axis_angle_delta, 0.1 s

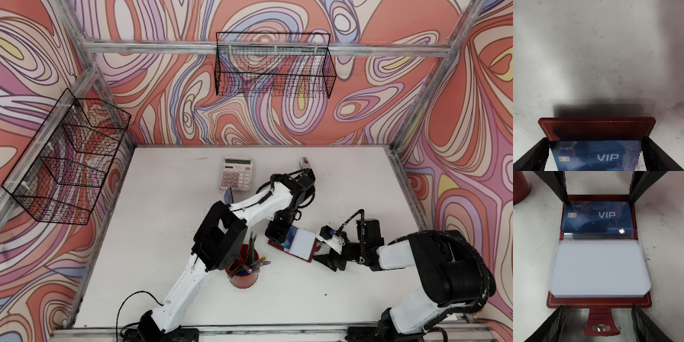R 266 -162 13, 33 73 -60, 91 -42 0, 61. L 323 -33 33, 0 5 -100, 91 -42 -2, 85. Camera -115 59 891, 63 -2 -77, -1 -100 1

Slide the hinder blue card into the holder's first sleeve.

right position: 0.0 0.0 0.0; rotation: 0.98 0.17 0.11 0.1; gripper: 6.0
left position: 0.0 -0.2 -0.1; rotation: -0.91 -0.29 0.31 1.7; gripper: 8.1
